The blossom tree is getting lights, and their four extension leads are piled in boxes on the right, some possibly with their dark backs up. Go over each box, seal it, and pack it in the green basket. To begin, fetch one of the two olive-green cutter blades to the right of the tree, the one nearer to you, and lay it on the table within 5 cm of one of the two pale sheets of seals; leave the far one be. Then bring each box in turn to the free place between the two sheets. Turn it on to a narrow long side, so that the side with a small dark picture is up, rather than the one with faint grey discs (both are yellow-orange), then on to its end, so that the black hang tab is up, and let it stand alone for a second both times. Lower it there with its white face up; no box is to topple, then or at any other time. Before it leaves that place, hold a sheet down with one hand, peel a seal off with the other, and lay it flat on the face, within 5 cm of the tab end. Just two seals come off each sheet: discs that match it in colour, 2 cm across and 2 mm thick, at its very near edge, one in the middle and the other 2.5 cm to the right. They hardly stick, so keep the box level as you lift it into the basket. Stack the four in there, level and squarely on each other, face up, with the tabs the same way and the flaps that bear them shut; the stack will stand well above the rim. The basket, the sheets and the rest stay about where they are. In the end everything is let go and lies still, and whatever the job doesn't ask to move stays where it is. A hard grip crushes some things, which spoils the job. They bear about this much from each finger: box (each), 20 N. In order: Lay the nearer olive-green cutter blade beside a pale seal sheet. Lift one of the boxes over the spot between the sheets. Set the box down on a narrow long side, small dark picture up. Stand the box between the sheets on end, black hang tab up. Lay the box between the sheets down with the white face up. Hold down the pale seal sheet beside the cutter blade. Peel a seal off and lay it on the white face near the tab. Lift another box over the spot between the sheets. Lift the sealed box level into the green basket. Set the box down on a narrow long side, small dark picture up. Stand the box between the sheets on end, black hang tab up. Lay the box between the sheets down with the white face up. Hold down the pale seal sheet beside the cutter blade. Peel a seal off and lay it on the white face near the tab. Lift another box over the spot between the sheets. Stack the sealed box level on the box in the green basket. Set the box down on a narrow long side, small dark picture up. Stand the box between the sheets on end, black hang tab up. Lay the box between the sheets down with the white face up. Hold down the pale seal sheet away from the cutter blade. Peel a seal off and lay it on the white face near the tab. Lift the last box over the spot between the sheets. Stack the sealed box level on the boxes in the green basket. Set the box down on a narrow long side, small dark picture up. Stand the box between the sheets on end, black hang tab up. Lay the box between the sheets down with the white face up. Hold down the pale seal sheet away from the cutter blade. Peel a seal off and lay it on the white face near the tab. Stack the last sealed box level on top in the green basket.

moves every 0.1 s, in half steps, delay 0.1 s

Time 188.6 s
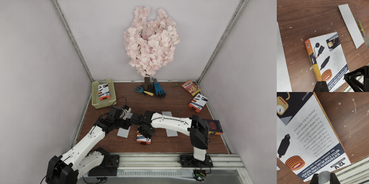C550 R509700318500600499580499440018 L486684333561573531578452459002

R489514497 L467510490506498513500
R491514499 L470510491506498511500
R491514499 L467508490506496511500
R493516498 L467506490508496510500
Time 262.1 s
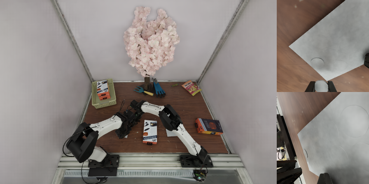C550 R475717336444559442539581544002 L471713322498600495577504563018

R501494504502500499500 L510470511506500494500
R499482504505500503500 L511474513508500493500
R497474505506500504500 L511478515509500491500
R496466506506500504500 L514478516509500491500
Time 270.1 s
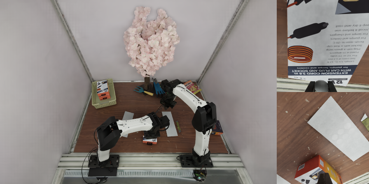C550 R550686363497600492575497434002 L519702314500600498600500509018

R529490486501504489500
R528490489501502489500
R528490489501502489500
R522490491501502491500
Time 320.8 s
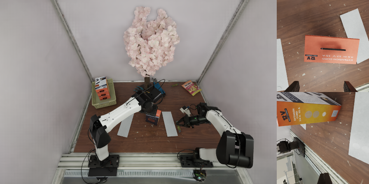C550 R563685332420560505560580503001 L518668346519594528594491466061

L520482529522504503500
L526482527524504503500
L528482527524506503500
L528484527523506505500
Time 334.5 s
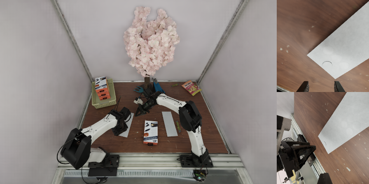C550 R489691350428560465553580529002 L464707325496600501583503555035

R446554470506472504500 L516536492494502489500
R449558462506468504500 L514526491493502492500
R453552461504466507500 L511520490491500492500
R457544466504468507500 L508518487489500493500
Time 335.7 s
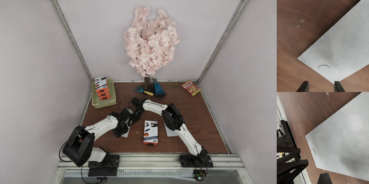C550 R476711340441561447543579544002 L466712324502600498584500554035

R482508489500490506500
R482510485500490506500
R485508486500492506500
R488504489500492506500
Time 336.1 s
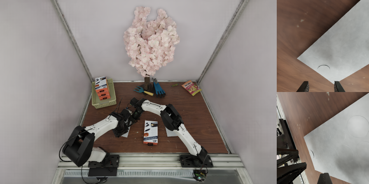C550 R475713339443561446542579545002 L466713324502600498584500554035

R489500493500494506500
R490498495500494506500
R490498495499496504500
R488498496499496504500
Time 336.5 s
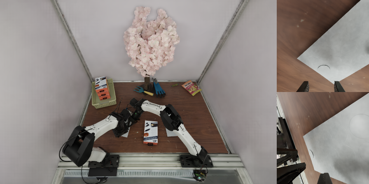C550 R475713338443561445541579546002 L466713324502600498584500554035

R490500495
R494500494
R497500497
R500498500
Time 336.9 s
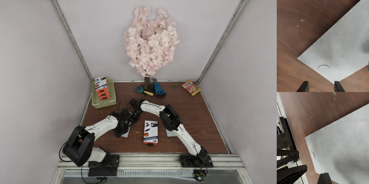C550 R473713338443560444539580546002 L466713324502600498584500554035

hold
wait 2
R501500502 L499504503
R501502502 L499508504
R501504502 L500514506
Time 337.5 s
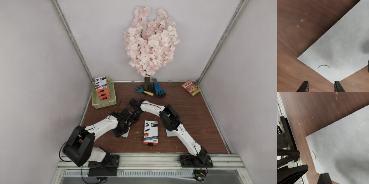C550 R473713337443560444538580546002 L466713324502600498584500554035

R501506502 L501520508
R501510502 L500520506
R501512502 L499518503
R503520501 L497514499
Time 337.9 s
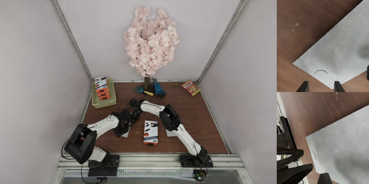C550 R473713337443560444538580546002 L467715325502600498584500555035

R504524499499500496500 L497512497
R506528498 L494512496
R508530497498500494500 L494512494
R506524498 L494510494
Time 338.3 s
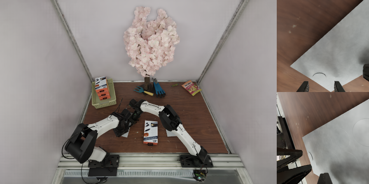C550 R473716337444560443539580545002 L467715326502600499584499555035

R506522498499500496500 L496512493
R506522500 L496512493
R506520500 L496516493
R506518500501500496500 L496518493
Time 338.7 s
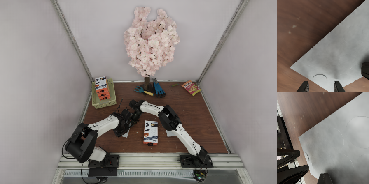C550 R474717337444560442540580545002 L467716325502600499584499555035

R506518500 L496518493
R506518500 L496516495
R504516501 L496512495
R504516501 L496508495
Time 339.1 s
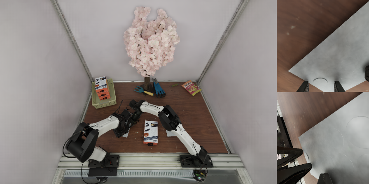C550 R474717337444560442540580545002 L467718325502600499584499555035

R504516501 L496508495
R504516501 L496508493
R506516500 L496508493
R506516500 L496506495
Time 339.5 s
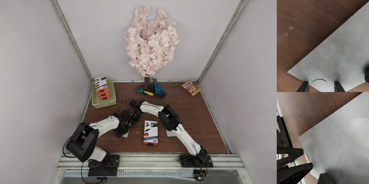C550 R474717337444560442540580545002 L467718325502600499584499555035

R506516500 L497502497
R506516500 L497502497
R506514500 L497502497
R506514500 L497502497
R506514500 L497502497
R506514500 L497502497499502503480
R506514498 L497502497499502503480
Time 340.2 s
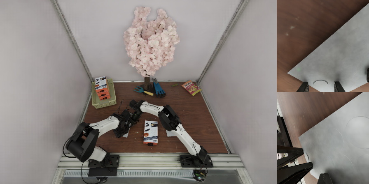C550 R474717337444559442539580545002 L467718325502600499584499555031

R506514500 L496502493497502503489
R506514500 L493502492
R506514500 L493502492
R506514500 L495502491
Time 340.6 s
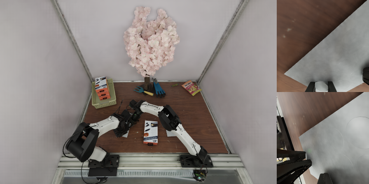C550 R473717337444559442539581544002 L467718326502600500584498554018

R506512500 L496502493
R506512500 L497502492
R506512500 L496502495
R506514500 L498502494
R506514500 L496498495
R506512500 L498494494
R506512500 L498486494
R506512500 L498480494
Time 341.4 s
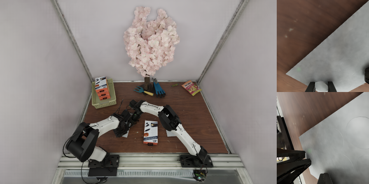C550 R473717337444559442539581544002 L467718325502600499584499554018

R506512500 L498468494
R506512500 L503456501
R506512500 L511446513507498496500
R506512500 L516438524512498492500
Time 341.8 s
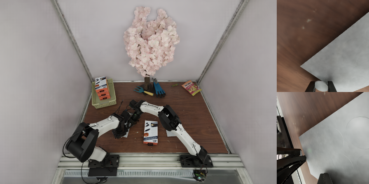C550 R473717337444559442539581544002 L464717322498600493584506554018

R504510501 L516446524512498492500
R505506503 L515454520510498492500
R503496503504502499500 L515466520510498492500
R501486504504502501500 L516472522510498492500
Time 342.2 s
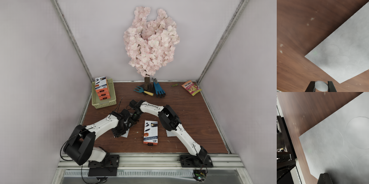C550 R473717337444559442539581544002 L464712322498600493584506554018

R499476504505502503500 L516474524512498492500
R498468507507502502500 L518474528514498491500
R498462507507502502500 L520476527513498489500
R496458508508502504500 L520476527513498489500
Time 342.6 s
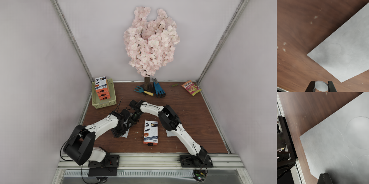C550 R473717337443558441537582544002 L464712322497600493584507554018

R496452508510502505500 L516478524512498492500
R495446510510502505500 L514486516508500493500
R495442510511502507500 L509496508
R492440509509502508500 L506500504
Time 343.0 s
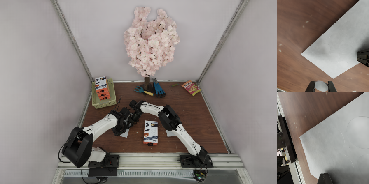C550 R473717337443558442537581544002 L466709324500600498584501554018

R492440509509502508500 L505500503
R492440509509502508500 L503500501
R492440509507502508500
R492440509507502508500
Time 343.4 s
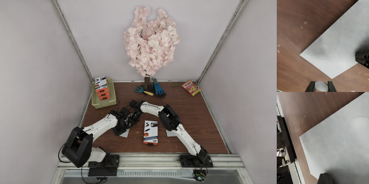C550 R473717337443559442538581545002 L466709325501600499584500554018

R492440507507502508500
R492440509507502508500
R492442507505502509500
R491446503503500509500
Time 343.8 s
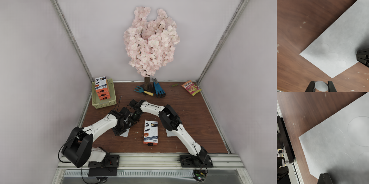C550 R474716338443561444539579547002 L466709325501600499584500554018

R492458501501500508500
R494474500
R495488497
R496492499
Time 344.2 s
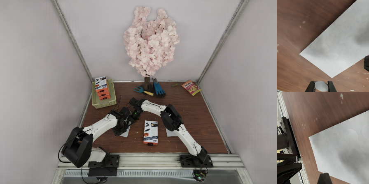C550 R473711338442561446537579549002 L466709325501600499584500554018

R494492500
R494494500
hold
R499504498
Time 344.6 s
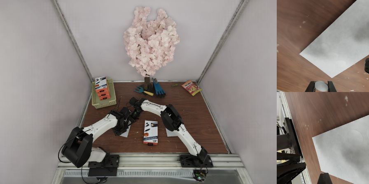C550 R472709338441559445536580548002 L466709325501600499584500554018

R500506500
R500506500
R502506499
R502506499
R502506499
R502506499
R502506499
R502506499
R502506499
R502506499
R506498504499502498500
R511492507499506496500
R518478515496510495500 L509492497498502501500
R526466521496516495500 L519484494498506501500
R534444533499522496500 L537466492500510500500
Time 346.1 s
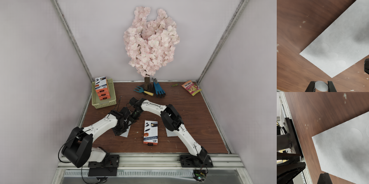C550 R473710338441559445538581546002 L467708325501600498585500553018

R539428542501528497500 L550452492500514500500
R540418550504532501500 L558446489498514501500
R539420554506534500500 L558448483497514503500
R542430556506536498500 L560462478494514506500
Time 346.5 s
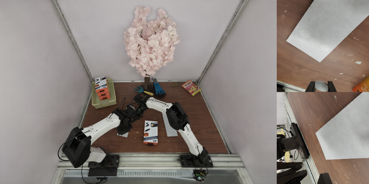C550 R480701343436559451545581538002 L476701324503600501589497545018

R542436558506538498500 L563476475494514506500
R545446554504538492500 L568490475494514506500
R547452554504540486500 L570498477496514506500
R550466549501540477500 L577502479497514505500
